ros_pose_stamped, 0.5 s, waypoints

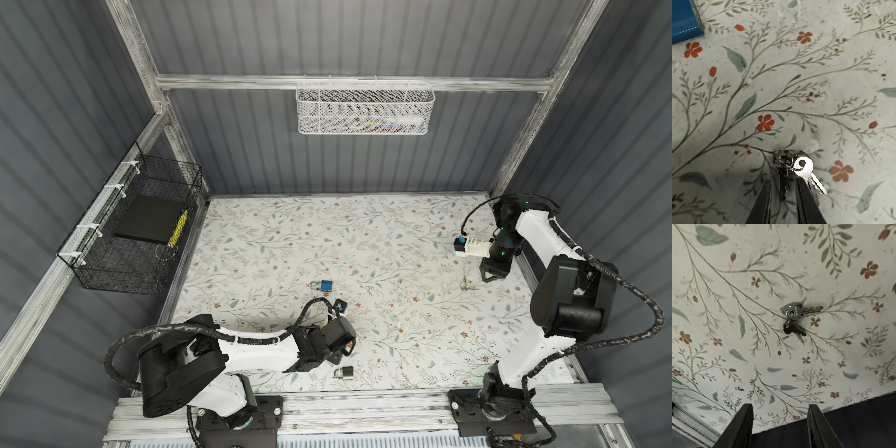R 308 -367 121, -4 -1 -100, 86 -51 -3, 39. L 172 78 25, 50 -26 -83, -46 -89 0, 19. Camera -151 86 890, 65 -2 -76, -3 -100 1
right_pose: {position: {x: 0.3084, y: -0.3666, z: 0.1212}, orientation: {x: -0.868, y: -0.496, z: 0.020, w: 0.008}}
right_gripper: {position: 0.0390}
left_pose: {position: {x: 0.1718, y: 0.0785, z: 0.0252}, orientation: {x: 0.928, y: -0.228, z: 0.285, w: 0.069}}
left_gripper: {position: 0.0187}

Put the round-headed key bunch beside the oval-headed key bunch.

right_pose: {position: {x: 0.3079, y: -0.3657, z: 0.1204}, orientation: {x: -0.866, y: -0.499, z: 0.019, w: 0.013}}
right_gripper: {position: 0.0395}
left_pose: {position: {x: 0.1681, y: 0.0822, z: 0.0087}, orientation: {x: 0.929, y: -0.229, z: 0.283, w: 0.066}}
left_gripper: {position: 0.0183}
